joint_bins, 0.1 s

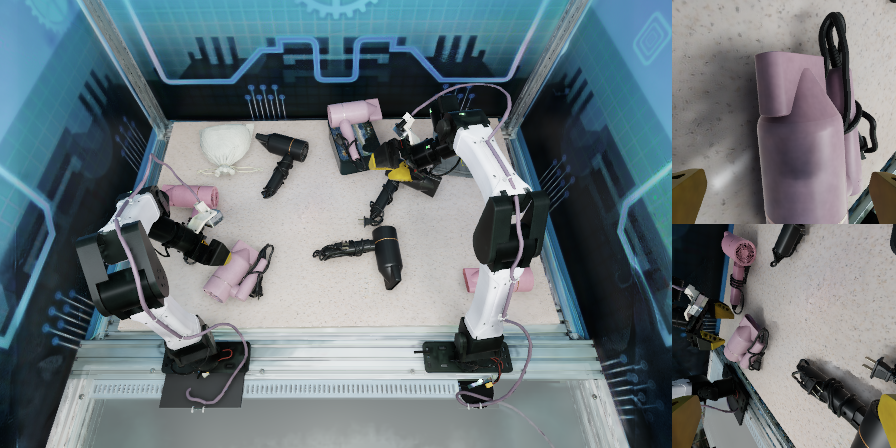R joints 8 113 104 -67 -53 0, 390 -112 217, 2 81 -59, 28 -57 -77, 92. L joints 20 94 58 -67 31 53, 235 301 77, -2 -55 -83, -48 -73 49, 89. Camera -172 -1 943, 50 0 -87, 0 -100 0

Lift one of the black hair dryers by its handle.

128 128 128 128 128 128 255 125 130 134 130 126 122 245
